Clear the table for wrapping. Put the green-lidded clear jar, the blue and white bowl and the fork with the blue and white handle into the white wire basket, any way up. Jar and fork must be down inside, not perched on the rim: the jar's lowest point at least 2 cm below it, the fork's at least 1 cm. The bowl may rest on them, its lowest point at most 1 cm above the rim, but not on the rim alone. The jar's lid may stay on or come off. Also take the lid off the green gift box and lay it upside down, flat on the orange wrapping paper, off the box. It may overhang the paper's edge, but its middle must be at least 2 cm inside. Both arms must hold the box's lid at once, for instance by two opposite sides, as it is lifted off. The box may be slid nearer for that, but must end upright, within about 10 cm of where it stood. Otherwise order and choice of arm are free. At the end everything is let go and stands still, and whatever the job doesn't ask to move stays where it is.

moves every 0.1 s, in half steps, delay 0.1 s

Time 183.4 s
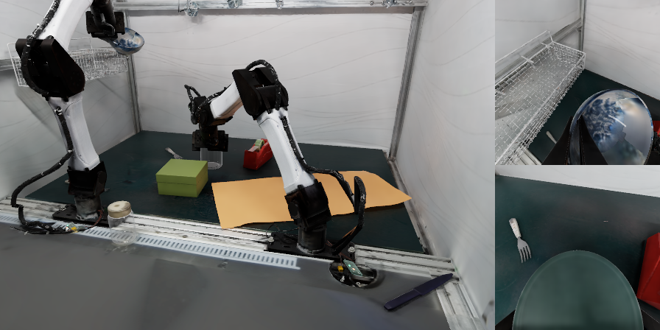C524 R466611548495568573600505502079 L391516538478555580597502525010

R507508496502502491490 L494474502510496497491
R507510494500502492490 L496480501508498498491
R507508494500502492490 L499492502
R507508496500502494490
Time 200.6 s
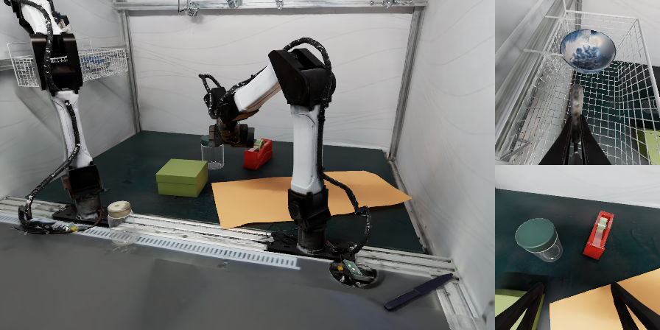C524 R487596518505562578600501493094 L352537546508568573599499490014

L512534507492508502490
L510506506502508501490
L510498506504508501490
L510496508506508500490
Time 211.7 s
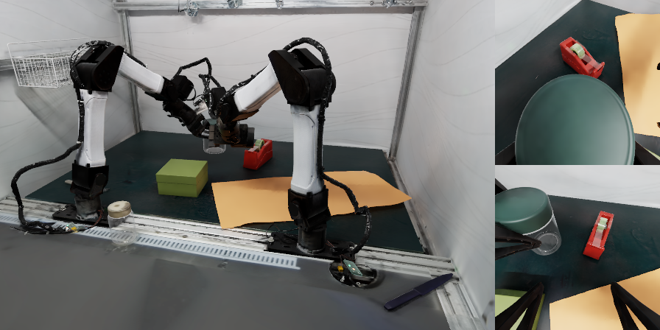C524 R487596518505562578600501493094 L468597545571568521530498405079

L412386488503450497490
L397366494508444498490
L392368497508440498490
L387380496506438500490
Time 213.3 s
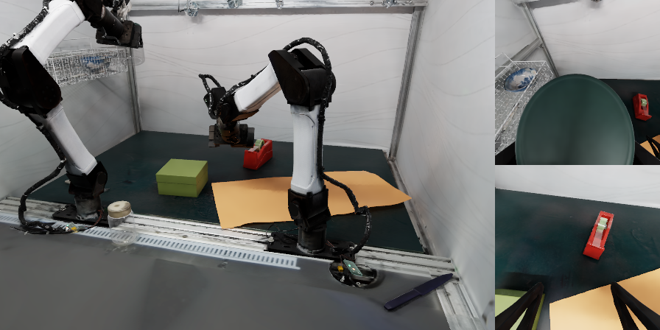C524 R487596518505562578600501493094 L404516533506541591599511488079

L345412483511416510490
L343426483509414502490
L340436480509412496490
L338476480504410484490
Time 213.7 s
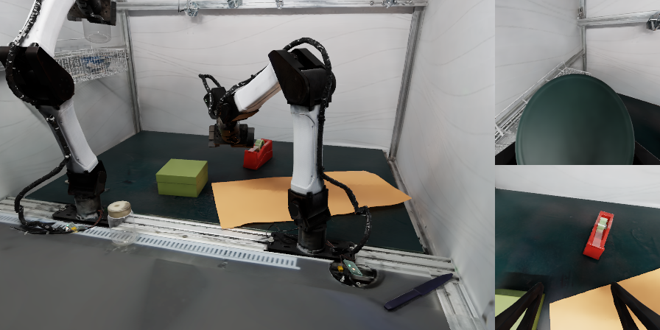C524 R487596518505562578600501493094 L382500531471533590596511527079

L342510481500412477490
L362556486491424471490
L384580491486436469490
L422590495482456470490
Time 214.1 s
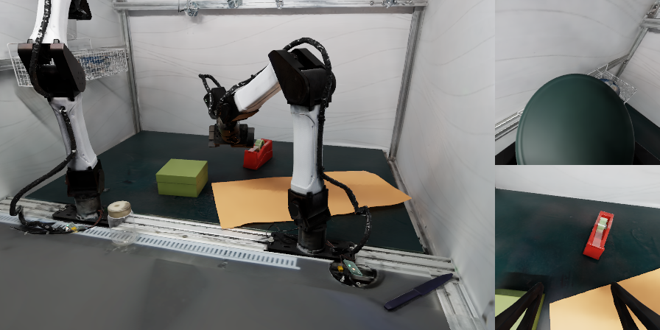C524 R487596518505562578600501493094 L359502528441539570577501564079

L452598500478472471490
L475600507476484473490
L483598506477490475490
L486586504478492479490
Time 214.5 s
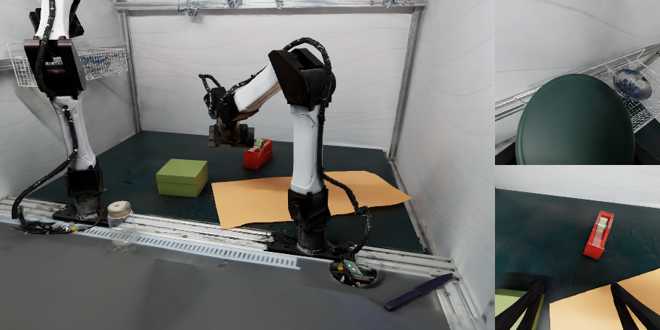C524 R487596518505562578600501493094 L352517527439556556567498574079

L484572496481492484490
L488538493490492492490
L488516493495494497490
L490498494
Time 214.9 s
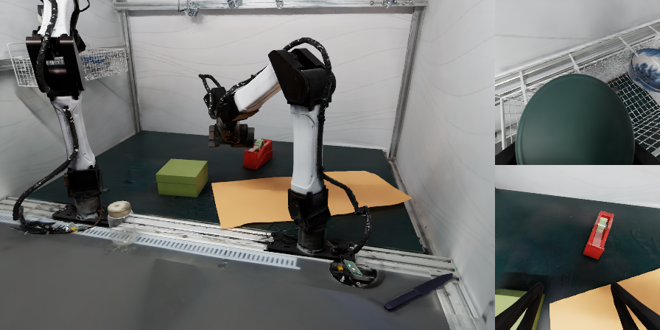C524 R487596518505562578600501493094 L351528528445568549566499575079

L488496493501494502490
L488494493499494504490
L486494493499494504490
L488494493499494504490
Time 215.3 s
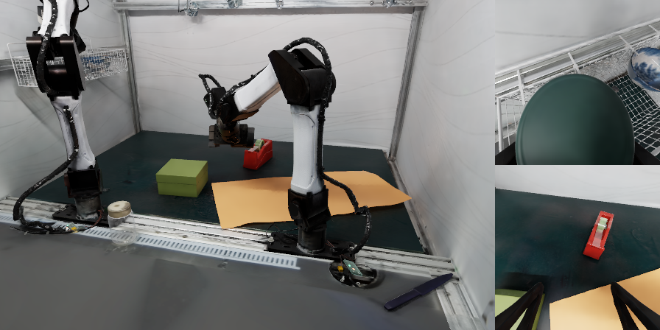C524 R487596518505562578600501493094 L351529528446568549566498575079

L488494495499494504490
L491494496499496504490
L493494498
L496496499
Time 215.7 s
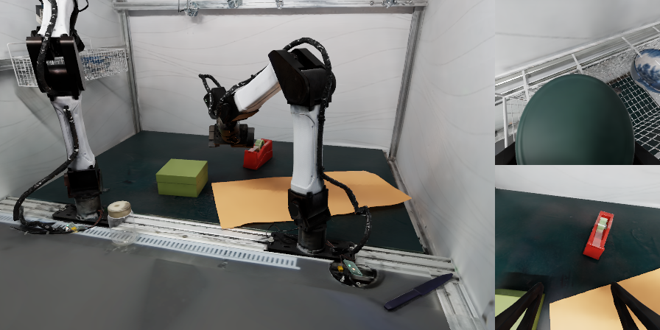C524 R487596518505562578600501493094 L350528527444568548564499577079

hold
hold
L499504504
L499504504
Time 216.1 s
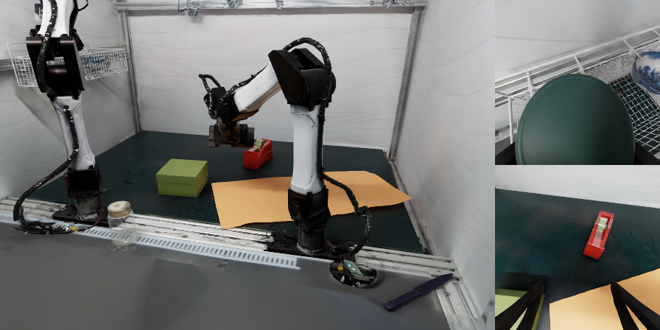C524 R487596518505562578600501493094 L350527527443567548564499577079

L501504504
L501502502
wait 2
L502500501500500500516
L502500501500500500516
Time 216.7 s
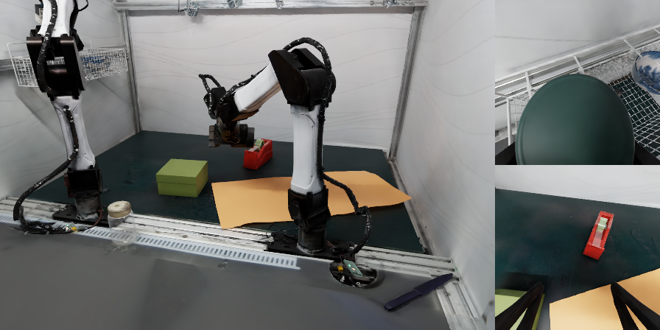C524 R487596518505562578600501493094 L350528527443567547564500577079

L500498500500500500514
L501500502
L509478479504494509500
L516456459507488521500
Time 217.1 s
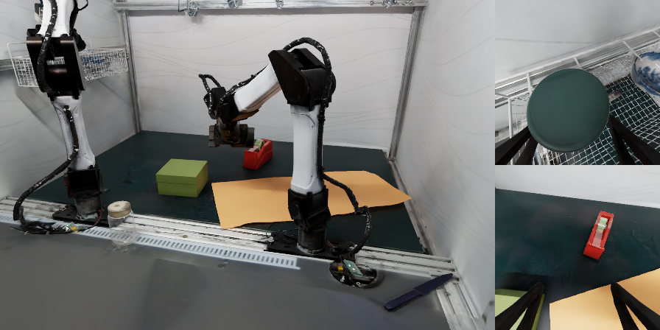C524 R487596518505562578600501493094 L349527527442566547563500577094

L543430452513500528500
L563410448521512532500
L594416455518542528500
L614434468508568525500
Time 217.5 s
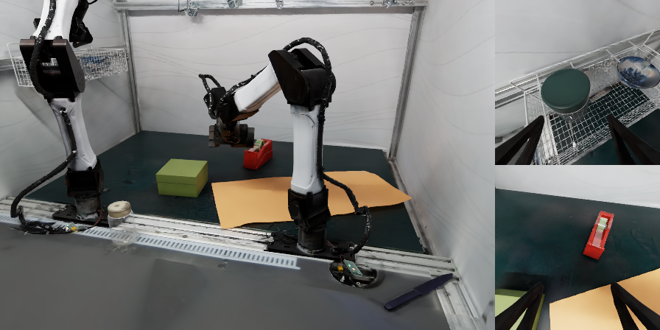C524 R487596518505562578600501493094 L359518524438556556568503573094

L620470485496590524500
L620496502488602526500
L621528512484610525500
L625544519486616524500
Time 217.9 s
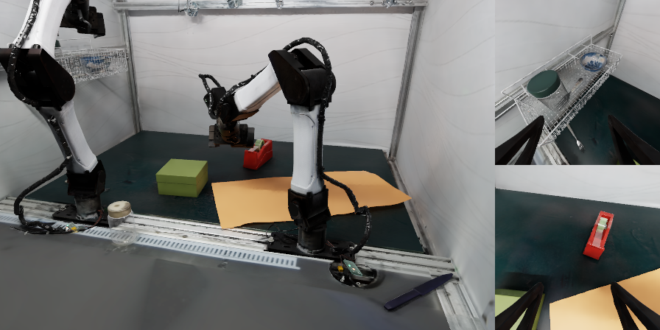C524 R487596518505562578600501493094 L376512519461550577591510540094

R475502492503474503483 L621564520489614521500
R448506483506450507483 L616572517494612516500
R440524452508424506460 L605588516499608513477
R436526430513408509465 L602596517503606510477
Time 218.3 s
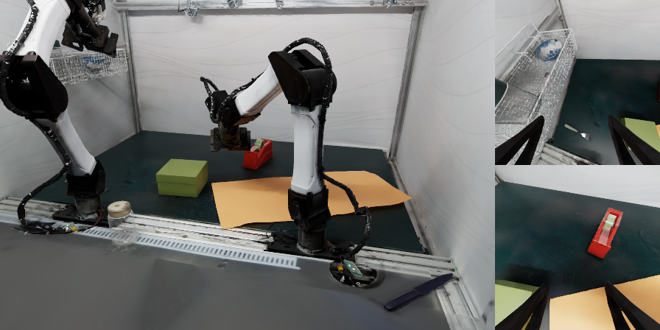C524 R485600516496564577600500505071 L389526520496559581597520490089

R439520423522400513460 L599610514505604505464
R436508430529396517469 L598612510511604501476
R440492445539398523473 L592616503517600495464
R445478454546402527487 L587616494523598492475
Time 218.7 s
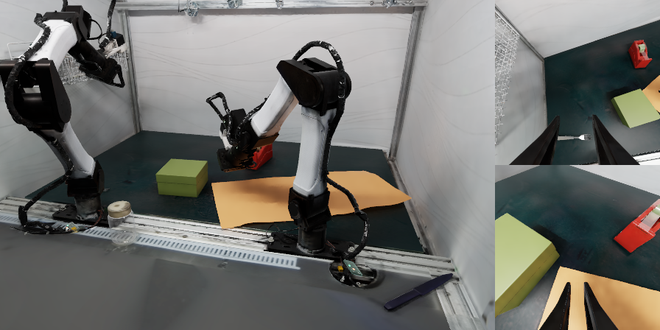C524 R481611503463563568589502546015 L399550520529566570584518448043

R449462464550410534491 L581618485529594486469
R453460469551414536500 L575618480532592481481
R460470475544422536500 L565626473530584472487
R469478477539430537500 L560630468526578466500
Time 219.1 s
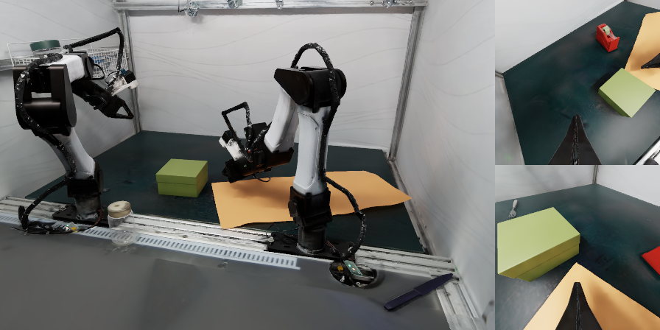C524 R478613499432547557566503575000 L407576517557563553559514420001

R469486483529444532500 L553620466521568463500
R466492488522454527500 L549608467517560462500
R448480491520464520500 L542580471517550462500
R434470494519472516500 L537560474518542464500
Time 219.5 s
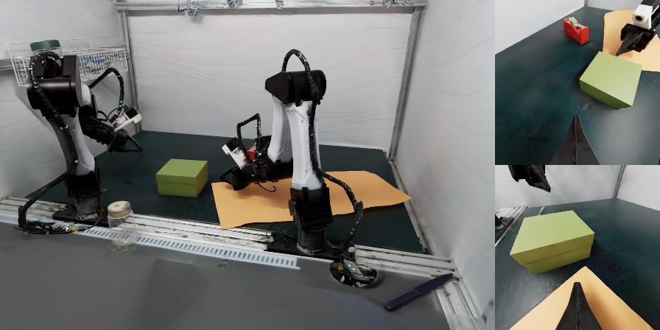C524 R476617498417534544548505588000 L413601512578555530533504406000

R449468495516480512500 L531550486511528464500
R466478488509484510500 L530550494503518464500
R487488491503490505500 L548532485498514469500
R492492492502492506500 L569516472499512471500
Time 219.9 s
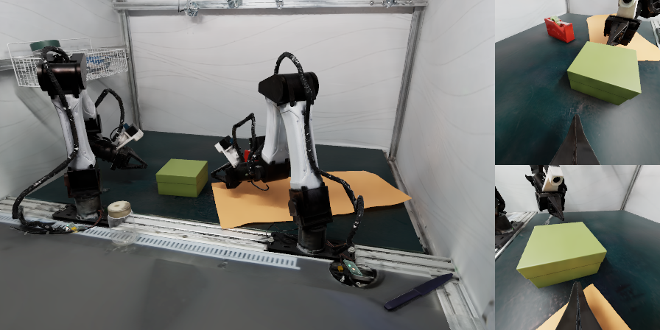C524 R469614499412528539541500591000 L415614512586548517519501402000

R492492492501492504500 L573492462502512475500
R492492492501492504500 L561482464498506478500
R494494493499494504500 L536474480499500480500
R497496495 L525474485497498480500
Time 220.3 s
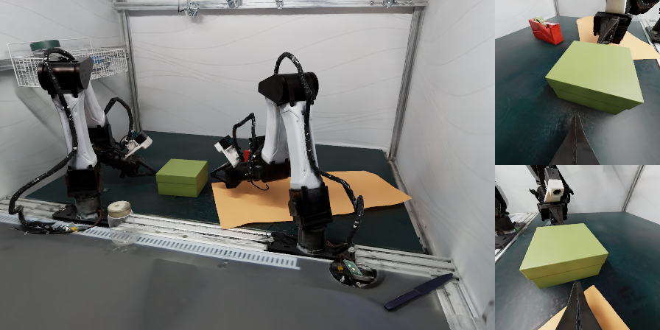C524 R469614498411526538539500592000 L424617508588545512512502401000

R497498497 L517478485493498479500
L517480479491500480500
L517482477491502480500
L516482475491502482500
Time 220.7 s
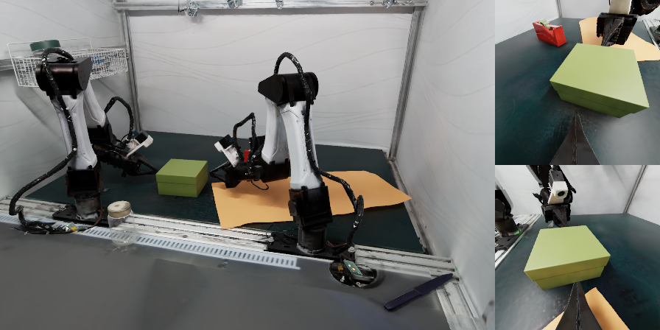C524 R468613498410525536538500593000 L424616509589544514514503401000

L515482478494502483500
L512486482494502485500
L508488490495500489500
L505492495498500494500
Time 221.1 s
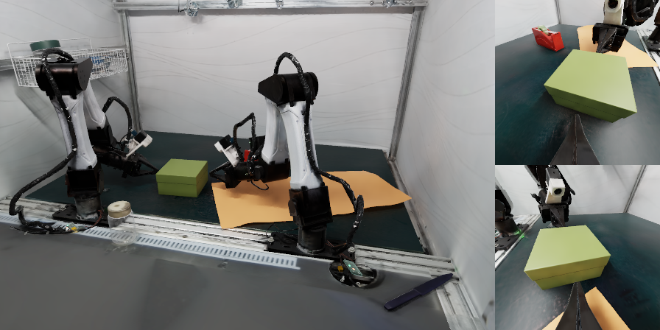C524 R468613498410525536538501593000 L426615506591539512513500401000

L501496498
hold
hold
hold
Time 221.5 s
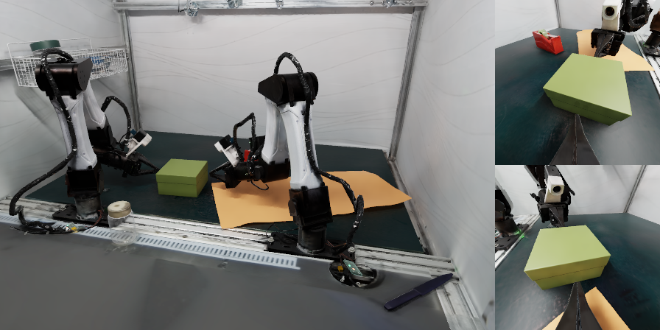C524 R468613498410525536538501593000 L426614506592537512513499401000

hold
R488502501500496500500 L508502500498506501500
R473500501501492502500 L516504498496510499500
R465500501502492501500 L522504498496514499500
R464500497502490501500 L524502504498516501500
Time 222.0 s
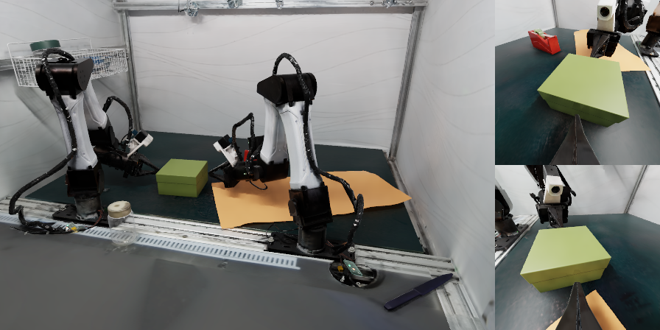C524 R467613499410525535537500593000 L428614504593537508510497401000

R469492493505490503500 L521494503499512496500
R471482493507490504500 L518490497498510492500
R475478490508490506500 L515490494496506491500
R472474489510488508500 L516488492495506489500
